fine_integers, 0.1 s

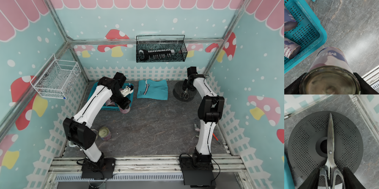R 540 -355 134, 44 -23 -87, -48 -88 -1, 37. L 312 157 231, 15 -16 -97, -65 -76 2, 74. Camera -118 42 881, 62 -1 -79, -1 -100 1
54049,-35540,13433,28335,-7201,7608,3682,31192,15677,23062,28419,-10430,3068,7419

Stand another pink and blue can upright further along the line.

54055,-35561,13442,28333,-7205,7611,3774,30061,14977,22304,28640,-10190,4175,3344
